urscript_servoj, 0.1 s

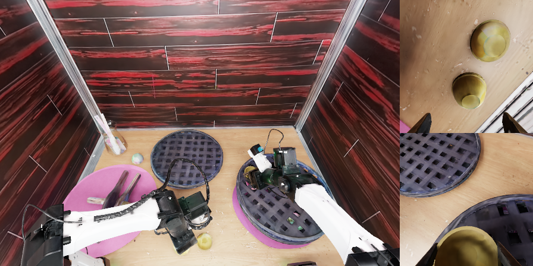R joints 6 73 49 -24 -20 -14, 339 -207 152, 59 41 -70, 50 -86 -7, 58. L joints -63 89 64 -61 0 -5, 130 55 87, 4 -6 -100, -85 -53 0, 75. Camera -75 -27 796, 70 3 -71, 2 -100 -3
servoj([0.1004, 1.2802, 0.8629, -0.4110, -0.3512, -0.2512]) # right
rq_move(97) # right
servoj([-1.0980, 1.5565, 1.1192, -1.0579, -0.0085, -0.0929]) # left
rq_move(51) # left

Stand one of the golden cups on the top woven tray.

servoj([0.0994, 1.3138, 0.7703, -0.2647, -0.2685, -0.2726]) # right
rq_move(103) # right
servoj([-1.1079, 1.5842, 1.1569, -1.1481, -0.0081, -0.0753]) # left
rq_move(49) # left
